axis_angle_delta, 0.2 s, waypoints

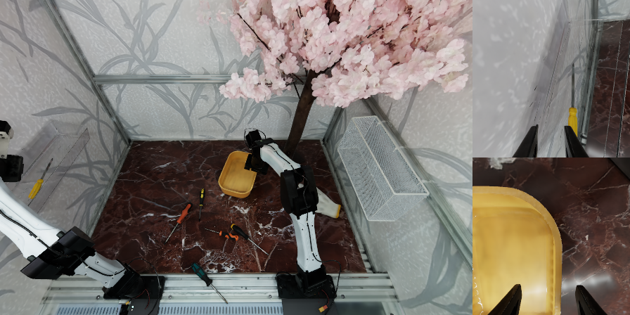R 480 -151 68, 27 3 -96, -30 -95 -11, 54. L 227 565 432, 57 46 -68, 22 -89 -41, 27. Camera -125 -60 888, 64 0 -77, 0 -100 0

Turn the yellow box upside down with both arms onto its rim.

right position: -0.3 0.0 -1.6; rotation: -0.03 0.55 0.84 0.3; gripper: 5.4
left position: -0.1 -0.4 0.9; rotation: 0.38 -0.82 0.42 1.2; gripper: 2.8
